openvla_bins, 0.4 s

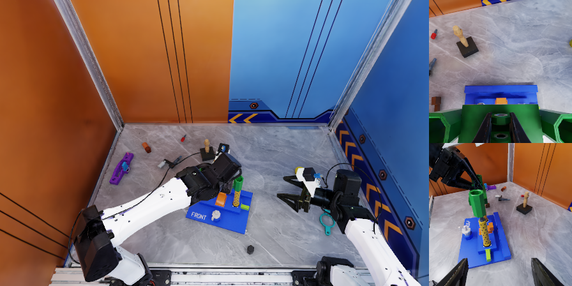R 237 151 753, -85 -18 49, 48 -66 58, 68. L 24 113 774, 20 -3 98, 96 22 -19, 22. Camera 872, -1 -66 -75

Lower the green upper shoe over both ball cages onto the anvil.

128 128 128 128 128 128 189 127 134 134 127 127 129 0
